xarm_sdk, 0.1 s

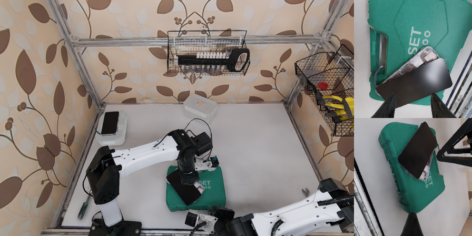R 48 -60 138, 65 27 -71, 76 -22 61, 0. L 179 21 130, -1 -10 -99, -97 -24 3, 45. Camera -176 18 893, 66 7 -75, 7 -100 -4
right.set_servo_cartesian([47.8, -60.4, 138.3, 139.4, -20.5, 90.8])
right.set_gripper_position(0)
left.set_servo_cartesian([178.7, 20.6, 130.5, 178.2, -5.7, -75.8])
left.set_gripper_position(416)

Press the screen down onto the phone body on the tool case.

right.set_servo_cartesian([36.9, -88.1, 141.8, 161.3, -18.7, 75.2])
left.set_servo_cartesian([173.0, 37.0, 138.7, 178.7, -6.8, -99.0])
left.set_gripper_position(800)
